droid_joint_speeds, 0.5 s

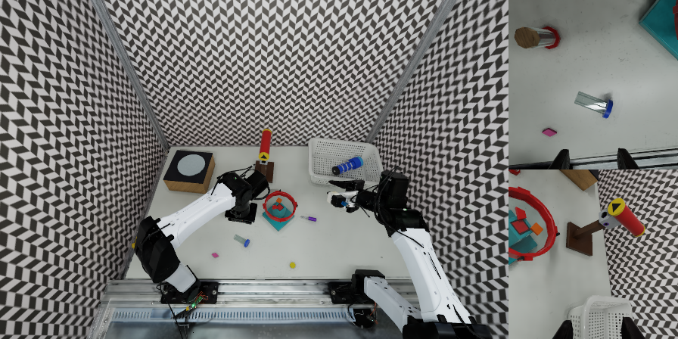R joints -3 53 52 -33 -43 -85, 279 -201 271, 64 65 -42, 61 -9 79, 38. L joints -45 90 82 -78 -6 -35, 217 115 161, 10 1 -100, -17 -99 -3, 38. Camera -118 68 881, 62 0 -79, 0 -100 0

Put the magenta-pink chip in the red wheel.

[0.00, 0.00, 0.00, 0.00, 0.00, 0.00, 0.59, 0.44, -0.49, -0.65, 0.05, 0.10, 0.51, 0.59]
